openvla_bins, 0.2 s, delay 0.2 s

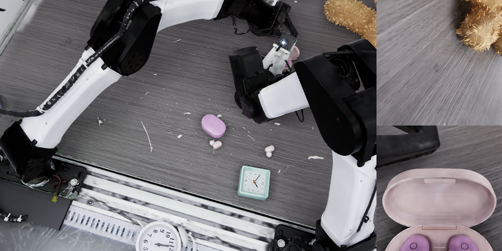R 220 -145 817, 51 -46 72, 81 54 -23, 57. L 257 -226 809, 86 35 37, 32 19 -93, 0. Camera 703, 0 -40 -92

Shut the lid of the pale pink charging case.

128 128 128 129 128 128 128 128 128 128 128 128 128 2
